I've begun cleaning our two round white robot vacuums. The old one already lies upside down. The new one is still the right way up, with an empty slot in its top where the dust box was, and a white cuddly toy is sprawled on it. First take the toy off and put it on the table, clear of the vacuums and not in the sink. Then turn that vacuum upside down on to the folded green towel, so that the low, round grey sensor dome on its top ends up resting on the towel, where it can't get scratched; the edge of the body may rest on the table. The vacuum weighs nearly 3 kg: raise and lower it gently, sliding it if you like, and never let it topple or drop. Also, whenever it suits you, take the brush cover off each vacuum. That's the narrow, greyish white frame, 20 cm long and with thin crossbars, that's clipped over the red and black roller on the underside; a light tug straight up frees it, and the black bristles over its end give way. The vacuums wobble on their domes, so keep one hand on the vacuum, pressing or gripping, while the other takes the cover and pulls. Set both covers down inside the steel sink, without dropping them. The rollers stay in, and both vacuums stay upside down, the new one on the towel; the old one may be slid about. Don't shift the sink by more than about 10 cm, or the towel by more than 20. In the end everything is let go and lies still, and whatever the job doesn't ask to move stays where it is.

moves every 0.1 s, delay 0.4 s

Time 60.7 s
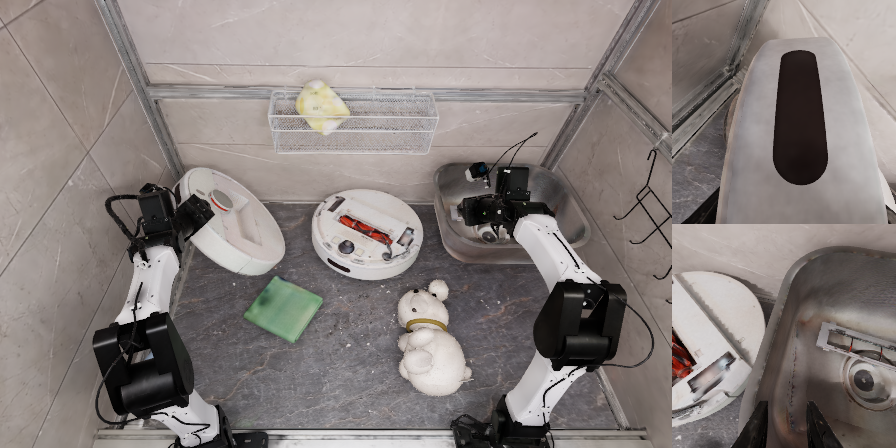C549 R586674417477568569596503529028 L412665403495554584577449537077

R465491485499495501500 L472479484486519541490
R465491485499494501500 L477484482486521539490
R464490486500494500500 L484489479488521538490
R464488487501494500500 L489493478488521536490
R464486489501493501500 L497495475490521536490
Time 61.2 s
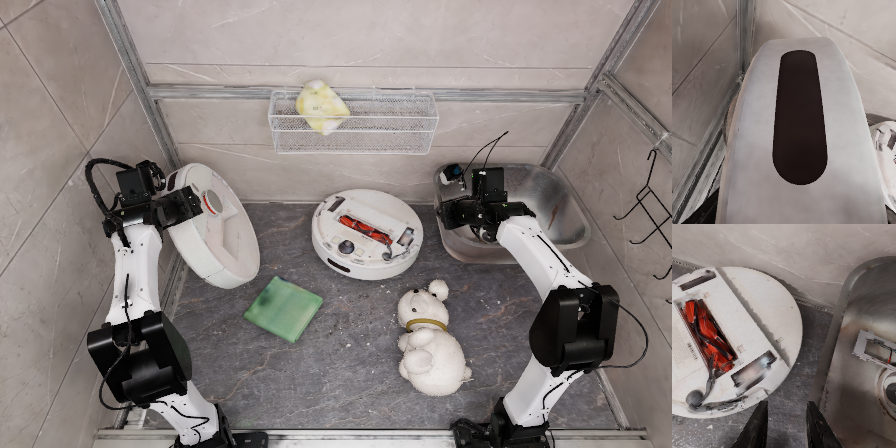C549 R570674413470569565592503539028 L409657401497563577593474525077

R464485490502493501500 L504496471490521536490
R464485492502493501500 L509498467492518535490
R462489492501492500500 L511500466495515532490
R462493492500491500500 L511500469498510527460
R462497492499491500500 L513502472500509525460
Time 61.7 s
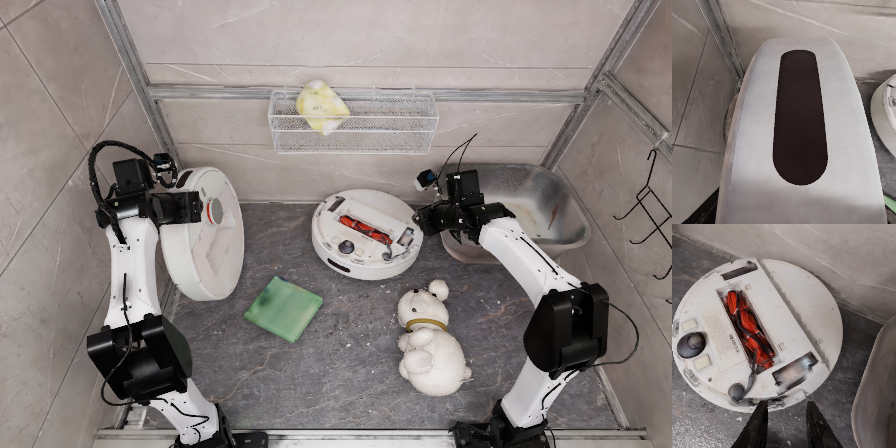C549 R554673408462570560586503551028 L414654396502568574600499498076

R462500491498490499500 L514504476501508523460
R461499491499489499500 L513506479502506521490
R459497491499489500500 L512507482502505518490
R461497490499489500500 L510508486502503516490
R472497493499492500500 L503506491501501511490
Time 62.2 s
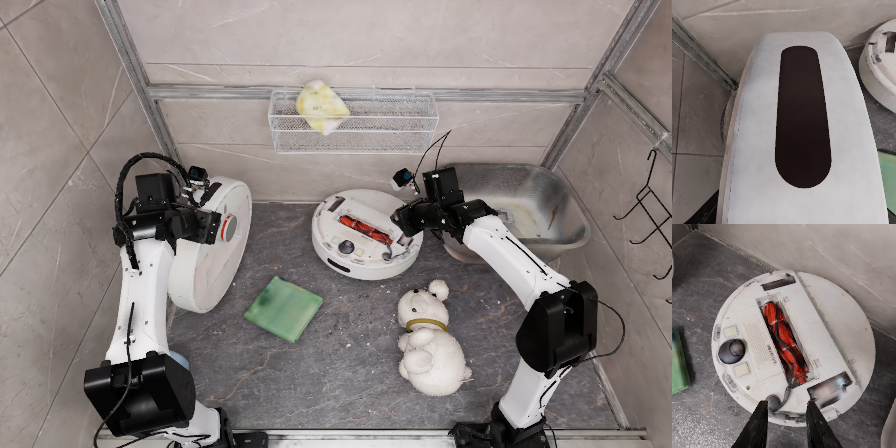C549 R539671405455570555579503561028 L427654386503566575596519479074

R476498493499493500500 L500506493501499509490
R479498494499493500500 L498506495501497507490
R478498494500493500500 L499506495502497507490
R479498494500493500500 L498506496501497506490
R482498495499495500500 L496505498501497504490
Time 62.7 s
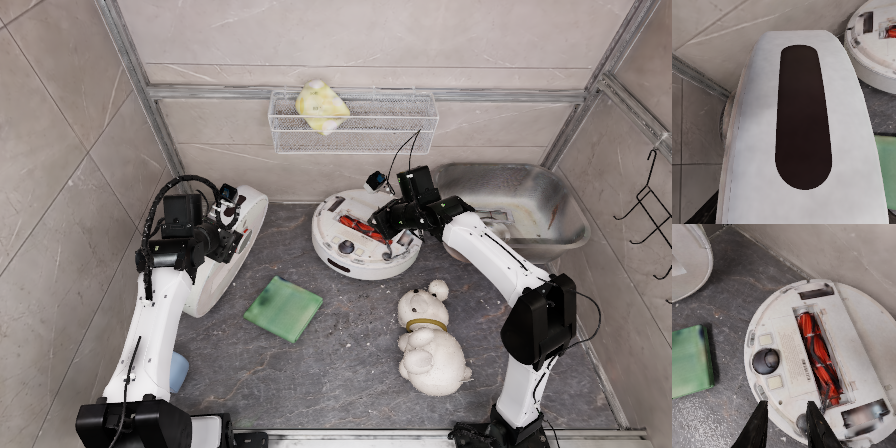C549 R525671403449571549571503570028 L437656380502564577589533470074

R485498496499496500500 L495505499501496503490
R487498497500496500500 L495504499501496503490
R487499496500496500500 L495505499501496503490
R487498496500496500500 L495504499501496502490
R486498497500496500500 L495504499501496502490
